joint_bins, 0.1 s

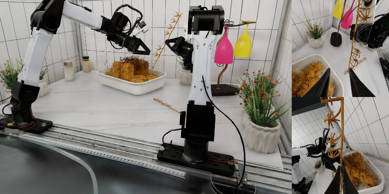R joints 7 117 62 78 -56 51, 462 -103 251, 40 89 20, 83 -26 -49, 3. L joints -21 116 96 -18 46 10, 455 -7 205, 23 -87 -44, -88 -38 29, 41. Camera -503 -342 385, 87 31 -37, 34 -94 -1

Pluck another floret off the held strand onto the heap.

128 128 128 128 128 128 0 126 128 129 126 128 129 115
